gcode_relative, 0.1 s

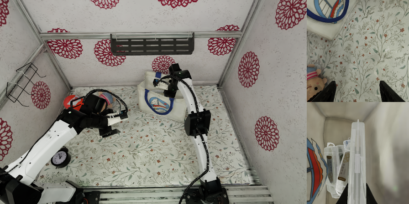R 548 -149 142, 33 29 -90, 91 -35 23, 19. L 278 117 229, 36 -43 -83, -93 -25 -27, 67. Camera -128 -56 892, 63 -1 -77, -2 -100 -1

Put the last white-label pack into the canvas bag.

T1 G91 G1 X-0.7 Y-1.1 Z-2.9 A-0.5 B0.5 C-0.1 S6.0
T2 G91 G1 X0.0 Y0.0 Z0.0 A0.0 B0.0 C0.0 S67.9
